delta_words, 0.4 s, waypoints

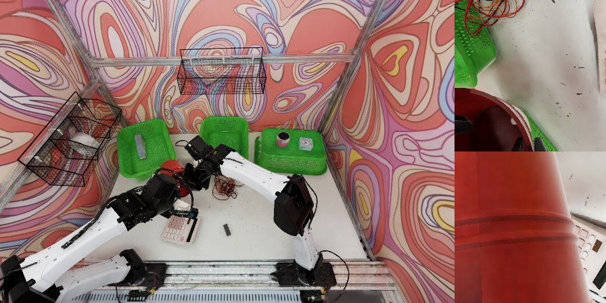R -180 650 381, -65 76 -4, 76 63 -15, 25. L -214 681 355, 15 79 60, -41 60 -69, 7. Camera 853, -3 76 65, 100 3 0

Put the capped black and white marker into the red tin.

R right 53 up 52 near 40 tipaway 0 open 1 L right 0 tipaway 0 close 7
